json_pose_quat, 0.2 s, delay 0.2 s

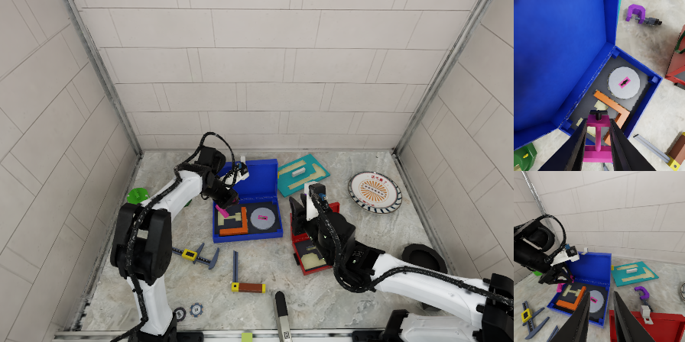R 311 -55 256, 92 35 -16, 34 -94 -10, 30. L 412 137 118, 27 -44 -86, -79 -61 7, 29. Camera -122 66 886, 65 -1 -76, -1 -100 1
{"right": {"position": [0.311, -0.055, 0.256], "rotation": [0.147, -0.756, -0.099, -0.630], "gripper": 0.030}, "left": {"position": [0.412, 0.137, 0.118], "rotation": [0.146, 0.870, -0.415, 0.224], "gripper": 0.029}}

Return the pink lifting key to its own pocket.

{"right": {"gripper": 0.029}, "left": {"position": [0.403, 0.139, 0.080], "rotation": [0.086, 0.797, -0.581, 0.145], "gripper": 0.023}}
